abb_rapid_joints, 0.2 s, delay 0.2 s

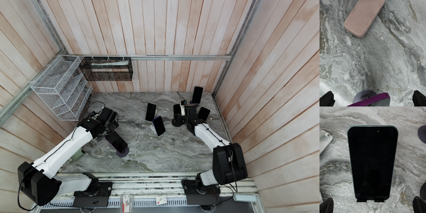R joints 13 83 52 -11 2 0, 401 -223 144, 73 13 -68, 18 -98 0, 93. L joints -26 73 65 -60 -25 -64, 283 245 186, 49 23 -84, 64 -75 16, 93. Camera -128 -63 888, 64 -1 -77, -2 -100 0
T_ROB_R: MoveAbsJ [12.5,83.0,52.4,-11.4,1.8,0.0], vmax, fine, tool0;
T_ROB_R: g_MoveTo 93.4;
T_ROB_L: MoveAbsJ [-25.6,73.2,65.1,-59.8,-25.1,-64.4], vmax, fine, tool0;
T_ROB_L: g_MoveTo 93.4;

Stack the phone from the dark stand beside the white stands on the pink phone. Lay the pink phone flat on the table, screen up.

T_ROB_R: MoveAbsJ [12.8,83.1,53.2,-12.1,2.4,0.7], vmax, fine, tool0;
T_ROB_L: MoveAbsJ [-54.1,92.5,74.3,-86.2,-39.4,-113.1], vmax, fine, tool0;
